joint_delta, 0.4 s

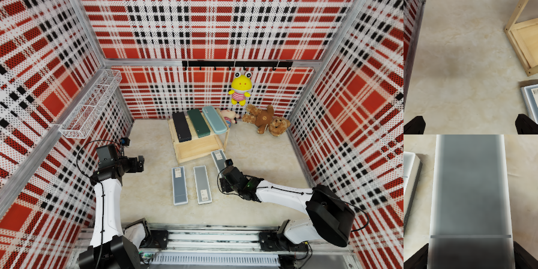R joints 49 84 40 -12 20 24, 266 -85 68, 59 16 -79, 30 -95 3, 71. L joints 24 59 52 -41 16 17, 288 379 210, 69 0 -72, 1 -100 1, 86. Camera -106 52 882, 64 1 -77, 2 -100 0

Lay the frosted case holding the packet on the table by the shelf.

R670457469404630722458
